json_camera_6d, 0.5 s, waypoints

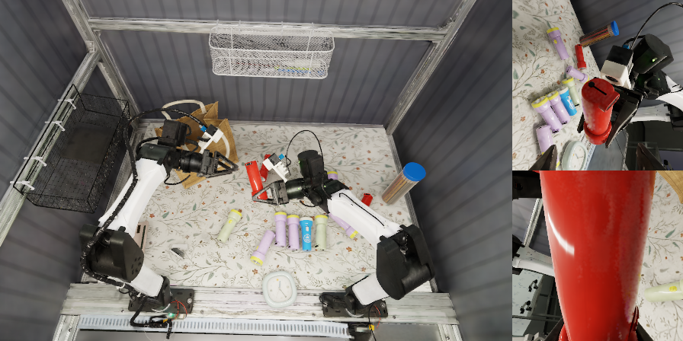R 5 79 814, -97 22 13, 13 1 99, 45. L -75 -4 795, 94 18 30, 32 -13 -94, 61. Camera 968, 0 -53 -85
{"right": {"position": [0.005, 0.079, 0.814], "rotation": [-0.222, -0.974, 0.038, 0.133, 0.008, 0.991], "gripper": 0.045}, "left": {"position": [-0.075, -0.004, 0.795], "rotation": [0.133, -0.975, 0.178, 0.321, -0.127, -0.939], "gripper": 0.061}}

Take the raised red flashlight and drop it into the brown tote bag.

{"right": {"position": [0.005, 0.075, 0.811], "rotation": [-0.216, -0.976, 0.024, 0.125, -0.003, 0.992], "gripper": 0.000}, "left": {"position": [-0.012, 0.007, 0.813], "rotation": [0.137, -0.976, 0.168, 0.324, -0.116, -0.939], "gripper": 0.062}}
